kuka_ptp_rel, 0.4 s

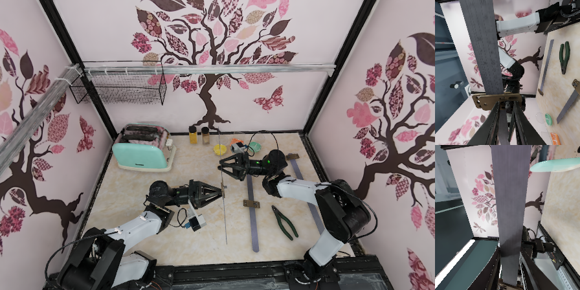R joints 29 97 50 61 -60 104, 297 21 283, 1 99 13, -3 13 -99, 27. L joints -26 70 24 63 63 78, 192 42 268, 0 -99 12, 4 -12 -99, 19. Camera -147 64 889, 67 -3 -74, -3 -100 2

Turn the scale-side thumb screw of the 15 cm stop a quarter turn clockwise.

R: PTP_REL {A1 -0.05, A2 0.04, A3 -0.02, A4 0.17, A5 -0.35, A6 0.12}
R: GRIP(0.0)
L: PTP_REL {A1 0.09, A2 0.06, A3 0.22, A4 0.49, A5 -0.04, A6 0.05}
L: GRIP(65.7)
